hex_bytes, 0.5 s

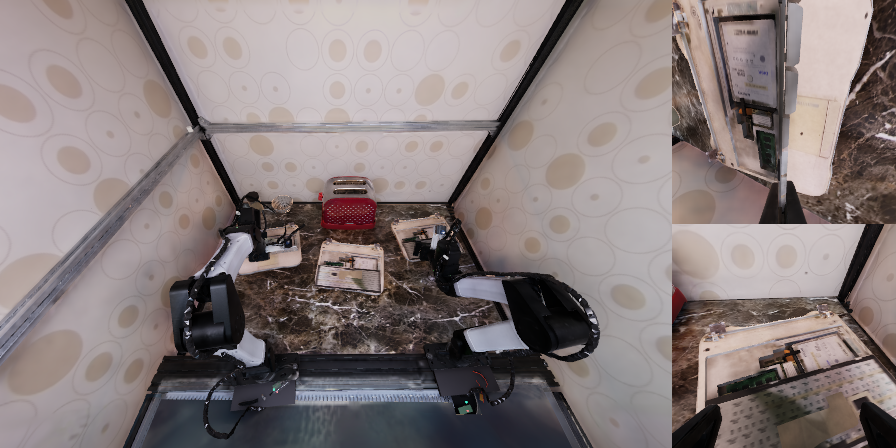R 385 688 477, 18 37 91, 98 -9 -16, 95. L -281 678 427, -12 92 37, 15 39 -91, 4. Camera 799, 0 77 64, 100 0 0

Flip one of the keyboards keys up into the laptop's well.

8008008008008008000137E569282A5417C480FFFF
